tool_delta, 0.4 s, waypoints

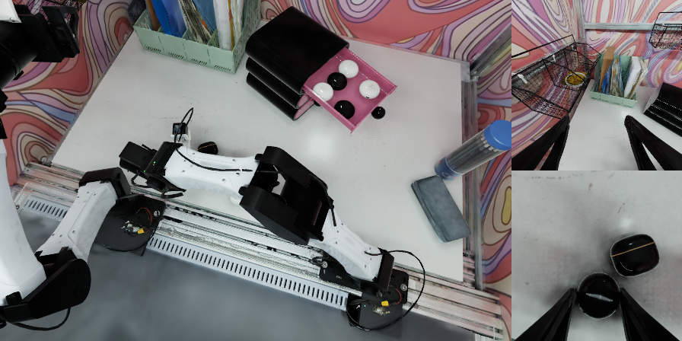R -173 681 295, 0 87 48, 100 -1 2, 55. L -330 309 402, 4 27 96, 100 0 -4, 72. Camera 696, 0 92 39, 100 0 0

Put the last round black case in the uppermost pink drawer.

R504505494499500502478 L500500500500500500500
